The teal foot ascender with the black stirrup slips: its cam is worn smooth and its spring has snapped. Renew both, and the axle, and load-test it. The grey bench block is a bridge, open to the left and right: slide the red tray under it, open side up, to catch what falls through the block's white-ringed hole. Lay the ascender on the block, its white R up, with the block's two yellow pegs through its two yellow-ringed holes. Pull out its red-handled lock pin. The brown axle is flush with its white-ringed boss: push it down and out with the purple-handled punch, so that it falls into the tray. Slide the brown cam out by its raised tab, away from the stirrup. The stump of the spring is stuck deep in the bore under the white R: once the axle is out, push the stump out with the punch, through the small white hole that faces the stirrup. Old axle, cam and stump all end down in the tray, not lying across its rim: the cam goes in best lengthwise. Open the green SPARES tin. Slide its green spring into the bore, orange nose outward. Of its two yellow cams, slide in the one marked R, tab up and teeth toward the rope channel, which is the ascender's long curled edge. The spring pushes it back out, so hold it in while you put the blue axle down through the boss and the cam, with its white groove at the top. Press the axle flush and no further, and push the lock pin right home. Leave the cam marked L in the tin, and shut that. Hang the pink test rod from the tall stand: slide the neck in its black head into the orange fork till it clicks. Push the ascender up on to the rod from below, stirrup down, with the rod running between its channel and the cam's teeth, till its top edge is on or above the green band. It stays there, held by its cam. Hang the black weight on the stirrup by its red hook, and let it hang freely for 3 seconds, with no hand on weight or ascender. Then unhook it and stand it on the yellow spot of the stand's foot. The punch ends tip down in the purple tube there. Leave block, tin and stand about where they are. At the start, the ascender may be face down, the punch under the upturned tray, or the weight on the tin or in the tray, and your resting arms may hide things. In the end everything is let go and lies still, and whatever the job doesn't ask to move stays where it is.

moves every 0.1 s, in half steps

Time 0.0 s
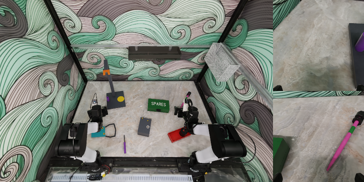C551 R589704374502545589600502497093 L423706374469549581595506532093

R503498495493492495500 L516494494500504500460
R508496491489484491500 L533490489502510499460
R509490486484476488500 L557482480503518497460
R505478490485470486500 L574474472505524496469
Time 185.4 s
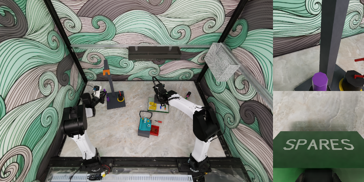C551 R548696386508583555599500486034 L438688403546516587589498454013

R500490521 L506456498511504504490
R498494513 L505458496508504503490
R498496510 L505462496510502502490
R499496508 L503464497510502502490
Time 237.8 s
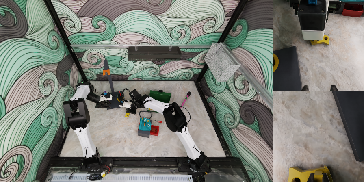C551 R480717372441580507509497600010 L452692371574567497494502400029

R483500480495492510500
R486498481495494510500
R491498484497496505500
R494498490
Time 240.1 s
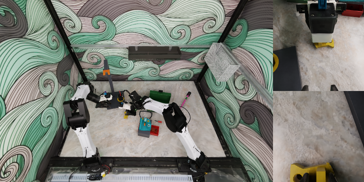C551 R479718368439579503506501600025 L452692371574567497494502400029

R491490511505500506500
R491490511504500505500
R491490511504498505500
R492490509504498505500
R491490508504500505500
R491494505
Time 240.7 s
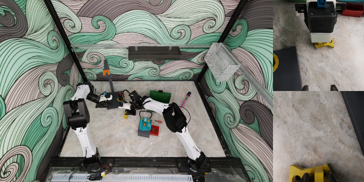C551 R478717369438579504506500600026 L452692371574567497494502400029

R494496502
R497496503
hold
hold
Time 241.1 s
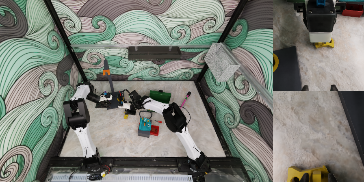C551 R477716369438578504506499600026 L452692371574567497494502400029

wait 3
R511488501
R521474503
R534450499497504500500
R548426498497508500500
R563420496498522501500 L513512499
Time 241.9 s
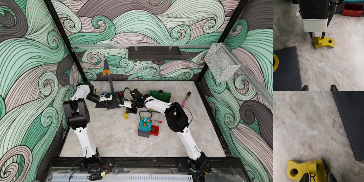C551 R481711371437578506509499600026 L452693371574567497495502400029

R571432491497534500500 L526522499
R570464489495542497500 L546542497
R562486501495546497500 L562550498
R555496508497542497500 L562546504507500499500
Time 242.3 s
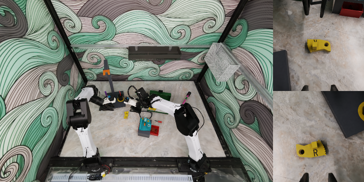C551 R490704368439578515525501597026 L459700367573568493493497400029

R559496512497546497500 L557540514510498499500
R566488514499552498500 L555538521511496498500
R573482513500556500500 L547526520511496498500
R574478515503560500500 L538516520510496496500
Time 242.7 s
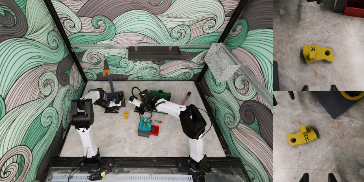C551 R499704368445580526545502589026 L466708367572569493493497400029

R575482516503560500500 L523502520512496495500
R575486516502562499500 L513496518509496495500
R578492517502562499500 L511492512508498493500
R580494515502562499500 L509488511508498493500
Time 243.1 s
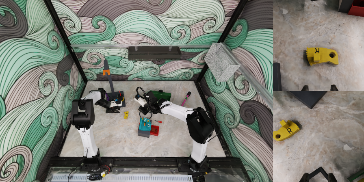C551 R509702369455580539567502574026 L467709368572569495494498400029

R583496513502562499500 L509488508508498493500
R583494513500562500500 L509488508506500495500
R584496511502562499500 L508490506506500495500
R586498510502562499500 L507492505
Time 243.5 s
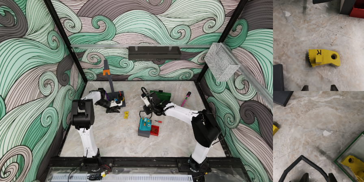C551 R519701370467581549584502554026 L468708369573568497495500400029

R587502506500562497500 L505494503
R589504505499562496500 L506498500
R590506503499564496500 L503500497
R594512498496564495500
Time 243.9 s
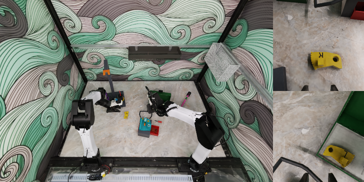C551 R528700372480580556596503529026 L469707370574567497495502400029

R598516494495564494500
R600518492496562493500
R598520491496562493500
R593522488496558493500
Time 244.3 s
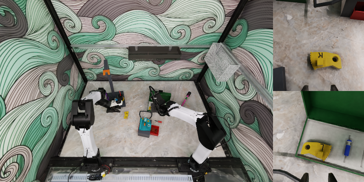C551 R539702373496582558600504502026 L469707369574567497495502400029

R577518488498546491500
R566524490498536491500
R554528492498528491500
R549532495496522490500
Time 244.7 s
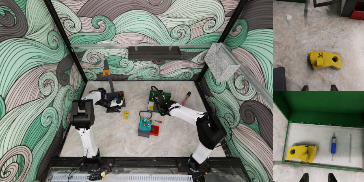C551 R544703373504582558599504488026 L469707369574567497495502400029

R544534496496520490500
R541538496496516490500
R537540494495514488500
R534542497495512488500
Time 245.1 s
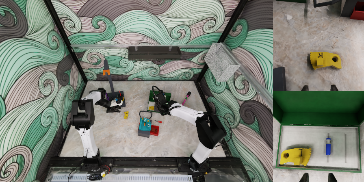C551 R547704374506582557598504483026 L469707369574567497495502400029

R530540501496510490500
R528538502496508490500
R527532500499508490500
R524528497499506490500
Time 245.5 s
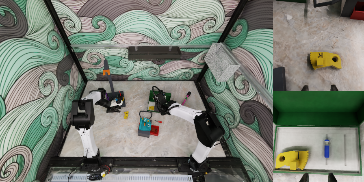C551 R548706375507582557598504482026 L469707369574567497495502400029

R522526494499506490500
R523526493496506490500
R525528492496506490500
R525528492496506490500
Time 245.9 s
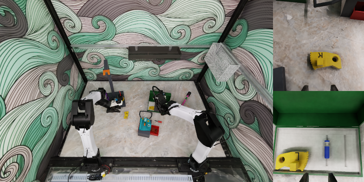C551 R548707375508582557598503481026 L469707369574567497495502400029

R522524492496504490500
R514514495499504493500
R507504499
hold
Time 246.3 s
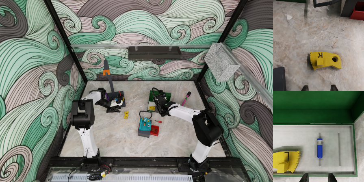C551 R550709374512582556598499480026 L469707369574567497495502400029

hold
hold
hold
R500508506 L510510499
R502516511 L520520498
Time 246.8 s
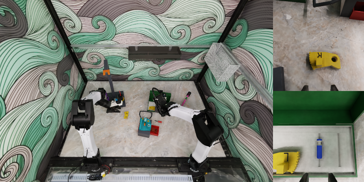C551 R551710374513582556598499479026 L469708369574567497495501400029

R507528520 L533530501499500498500
R508534525 L542536506
R503526519 L533528511
R499520517 L530530511
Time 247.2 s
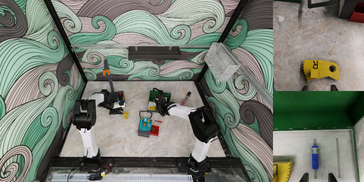C551 R553714377514582555597499477026 L474711367574567495494500400029

R495516515500494503500 L527530513
R495518515498494501500 L528532510
R495520515498494501500 L525528510
R493518514498494501500 L521528511
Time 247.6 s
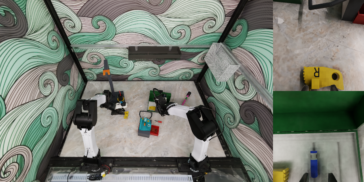C551 R554718379515582555597498476026 L477713368574567497495501400029

R492514515500494503500 L516528510
R492510515500494503500 L517528507
R490510516498494504500 L514528504
R490512516498494504500 L511526504
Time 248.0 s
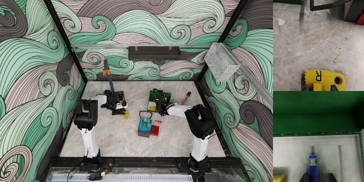C551 R554720380515582556597498476026 L478714368574567498495502400029

R489506515498494504500 L508524506
R489506509497494503500 L507524505
R490506504496492501500 L507520502
R490506504496492501500 L505508503
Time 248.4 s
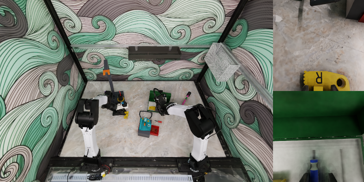C551 R554720382515581557597499476026 L479717368574567497495500400029

R490506504496494501500 L503500503
R491506502496494501500
R490506501496494501500
R493506498496496501500
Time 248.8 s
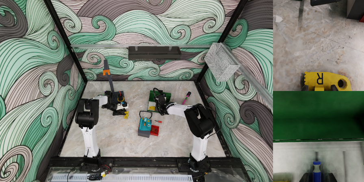C551 R553720382513581557598499478026 L479717369574567497495501400029

R496506495
R498506494
R500506494
R500506494
R500506494
R500506494
R502506496
R502506496
R502506496
R502504496497500500492 L500498500500500500492
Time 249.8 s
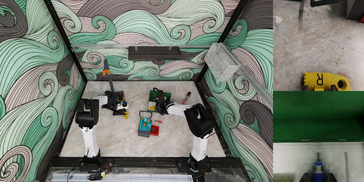C551 R553720383512582557598500479024 L479717369574567497495501400028

R502506496497500500492 L500498500500500500492
R503506495499500498486 L500498500500500500484
R505506493499500498488 L500498500500500500486
R505506493499500498490 L500498500500500500489
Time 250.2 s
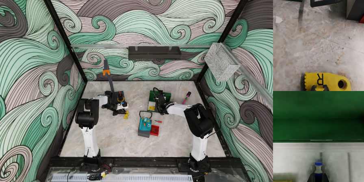C551 R552720383511582557598501479009 L479717369574567497495501400010

R506506492497500497492 L500500500500500500492
R505504493497500497495 L500500500500500500495
R505506493497500497495 L500500500500500500495
R505506493 L500500500
R508504493 L500500500
R505504493
R505504493 L500500500
R505504493
R505504493
R505506493
R505504493
R506504495
R506504495
R505506493
R505506493
R505504493
R505504493
R505504493
R506504495
R506504495
R503492492 L500482500
R501480489 L500466500
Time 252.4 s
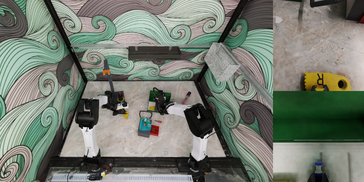C551 R552720383511582557598501479009 L479717368574567496495500400010

R500460482 L502438499500498500491
R499442477 L505412496503494500491
R498432473501496502492 L514396483504484499491
R492422478510490505491 L525388470506472500491
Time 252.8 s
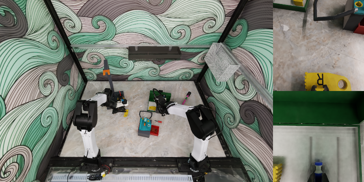C551 R555719376515586549598494481009 L480706368575566499499500400010

R486418493516490510491 L526412466503472500491
R492424512519478513492 L530436461501464502491
R501434523520466514492 L528454468501456502491
R506440532523454514492 L531458462503448503491
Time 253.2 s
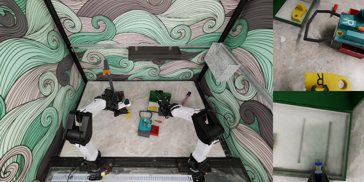C551 R558718369510588546599493492009 L485697357575566508514496401010

R511438540527450516492 L534450473508442503491
R504438544529444517492 L534448484511438504491
R501440544529442515492 L530452489511434501491
R503442543527440513492 L527458492511432501491
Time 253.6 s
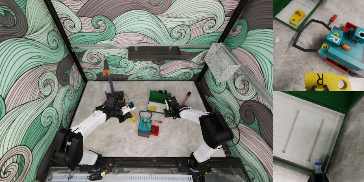C551 R564718368495589545599498515009 L493691347570568522535495406010

R504444541529440512492 L526460493511430501491
R509446537528440510492 L523460496513428499491
R515448535528440508492 L521460497516424497491
R521452530527440506492 L517462498516422494491
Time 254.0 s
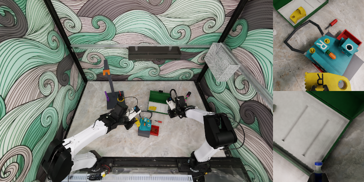C551 R568718368478587543591503541009 L500689337560572536555496417010

R522454526525442505492 L516462500516422494491
R521458521524440506492 L515462502517420493491
R511458525525438507492 L514462498517420493491
R511454530526436509492 L516462500519418491491
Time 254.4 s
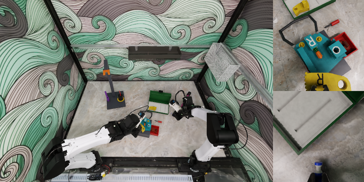C551 R575720364467588534579506561009 L507689328546574549574498433010

R511446540529436509492 L517462501521418490491
R515442545532436509492 L514472501522418489491
R516446539529436509492 L510480496522418489491
R519452531528436508492 L506494500522426489491
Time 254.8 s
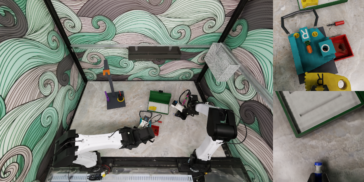C551 R580720364456586524559508580009 L513691321529575560590501456010

R521454527526438509492 L501504504522434489491
R524456524525438507492 L490500516522450489491
R524458521524438509492 L487492525525464489491
R526462520522440507492 L488476529525476489491
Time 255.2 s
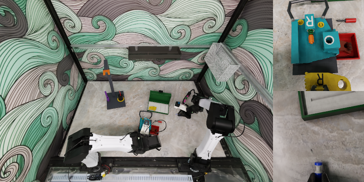C551 R586720364448585513534507594009 L514697319517575565597501474010

R526464514521440508492 L491470529525484492491
R525470513519446507492 L494472527523488493491
R521474511518454508492 L493472525523490496491
R515474514517464507492 L493474525523490496491
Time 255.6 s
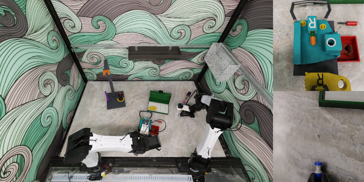C551 R590720363444583500510506599009 L514696320516574566597500476010

R507478517517478504492 L493474525523490496491
R504482523517488504492 L496476522520492496491
R504486526515494502492 L495480518517494498491
R504488529514498501492 L493484514514496498491
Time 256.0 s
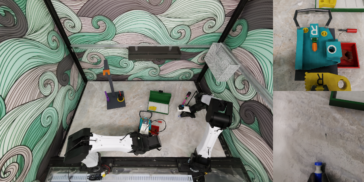C551 R590721362443582497501505600009 L514694322516569570598499479010

R504492529513500502492 L494488511510496499491
R505494530514502501492 L494492505506498500491
R505494530513502499492 L497492503
R505494530513502499492 L498494501
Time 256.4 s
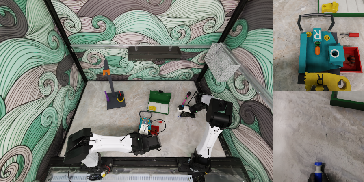C551 R590721362443582497501505600009 L513694323514567573598501480010

R505494530513502499492 L500494500
R505494530513502499492
R505494530513502499492
R505494530513502499492
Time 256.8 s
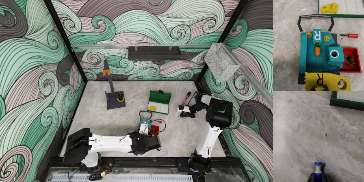C551 R590721362442582497501504600009 L513693323515566573598500480010

R504494529513502499492
R504494526510502499492
R506494522509502498492
R505494517507502499492
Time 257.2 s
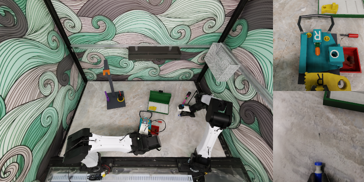C551 R591722365442582501501500600009 L513693323515566573598500480010

R504494510
R501494502
R500494500
R500494497
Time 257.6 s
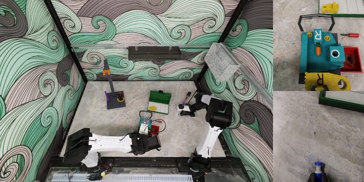C551 R591721366443582502502498600009 L513693323515567573598500480010

R500494497
R499494496
R499496496
R499496496
R497496497
R497496497
R497496497
R497496497
R499496498
hold
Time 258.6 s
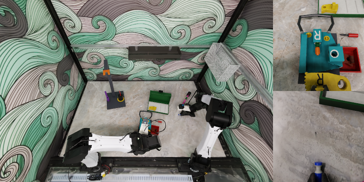C551 R591721365443582502502499600009 L513693323515567573598500480010

hold
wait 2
R500496503500498500518
R498496501500498500518
R500498500500498500514
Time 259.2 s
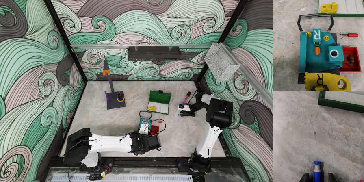C551 R591721366443582502502499600026 L513693323515567573598500480010

hold
hold
hold
hold
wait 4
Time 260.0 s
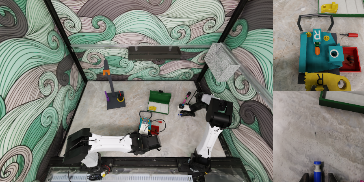C551 R591721366442582502502499600026 L513693323515567573598500480010

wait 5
R499488498
R499472498
R499452496496504498500
R499434496496508495500
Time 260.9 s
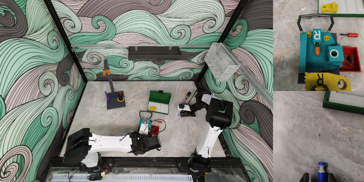C551 R591719364442581499502502600026 L513693323515567573598500480010

R498440489488518489500
R500452479478526484500
R499472474470532481500
R499488472463536479500
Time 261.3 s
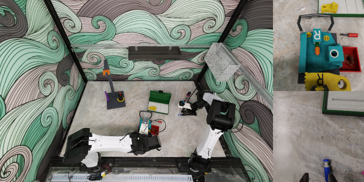C551 R590712362445584498513511599026 L513693323515567573598500480010

R500494473463538476500
R500494473462540475500
R502494477465542472500
R503492479467542471500
